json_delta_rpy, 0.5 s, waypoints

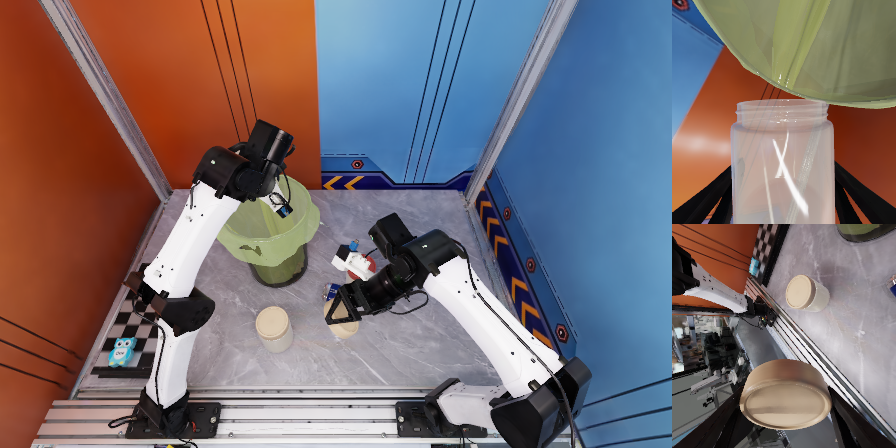R 148 -80 264, -19 69 -70, 46 -56 -68, 83. L 446 129 383, 79 30 -54, -53 77 -35, 83. Camera -117 -61 868, 64 -1 -77, 0 -100 0

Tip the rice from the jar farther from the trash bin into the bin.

{"right": {"position": {"x": 0.1, "y": 0.0, "z": 0.1}, "grip": 0.77}, "left": {"position": {"x": -6.4, "y": 5.2, "z": -7.3}, "rotation": {"roll": 2.9, "pitch": 2.5, "yaw": 0.8}, "grip": 0.78}}
